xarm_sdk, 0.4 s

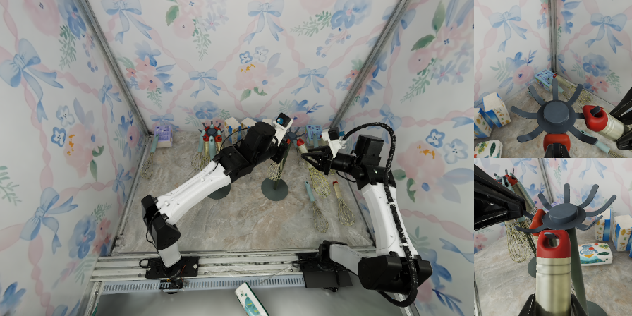R 294 -203 363, 52 81 -26, 78 -58 -24, 26. L 320 -113 412, 64 -71 -30, -74 -67 1, 6. Camera -130 79 913, 60 -5 -80, -4 -100 3
right.set_servo_cartesian([294.4, -202.9, 362.6, -136.2, -69.3, 11.6])
right.set_gripper_position(233)
left.set_servo_cartesian([320.3, -113.3, 411.7, 178.9, -72.4, -46.9])
left.set_gripper_position(51)

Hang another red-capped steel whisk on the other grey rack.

right.set_servo_cartesian([307.4, -193.7, 355.3, -83.3, -82.6, -44.9])
right.set_gripper_position(0)
left.set_servo_cartesian([319.3, -113.4, 411.7, 178.7, -72.3, -46.9])
left.set_gripper_position(0)
